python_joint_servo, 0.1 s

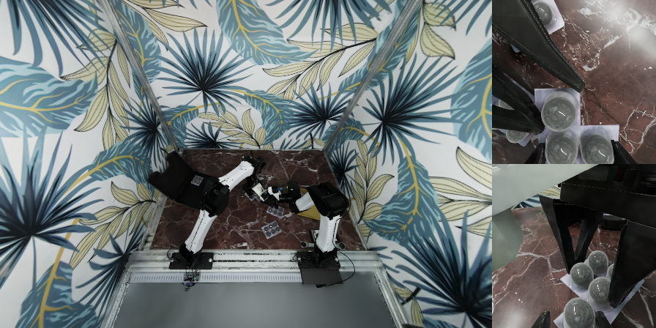R joints 17 116 35 57 -67 -22, 298 -48 73, 6 98 -17, 100 -6 -2, 34. L joints -38 134 121 -80 14 102, 322 -2 79, -21 -14 -97, -63 78 2, 50. Camera -103 63 900, 62 -2 -78, -1 -100 2
right.servo_j([0.305, 2.024, 0.612, 0.997, -1.168, -0.384])
right.gripper.move(0.034)
left.servo_j([-0.670, 2.342, 2.110, -1.394, 0.240, 1.783])
left.gripper.move(0.050)

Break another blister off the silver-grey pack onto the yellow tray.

right.servo_j([0.331, 2.044, 0.635, 1.037, -1.124, -0.341])
left.servo_j([-0.671, 2.338, 2.104, -1.388, 0.241, 1.780])
left.gripper.move(0.047)
